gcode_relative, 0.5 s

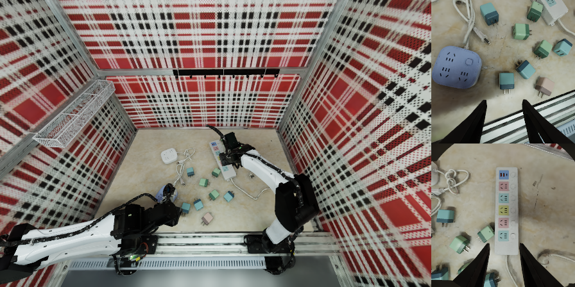R 381 -127 139, 48 17 -86, 34 -94 1, 50. L 125 123 104, 46 -26 -85, -26 -95 15, 59. Camera -53 -67 796, 64 0 -77, -1 -100 -1

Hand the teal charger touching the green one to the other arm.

T1 G91 G1 X-0.6 Y4.9 Z1.2 A0.4 B0.9 C0.4 S49.9
T2 G91 G1 X-3.3 Y-1.8 Z-13.1 A1.6 B1.7 C0.3 S57.7
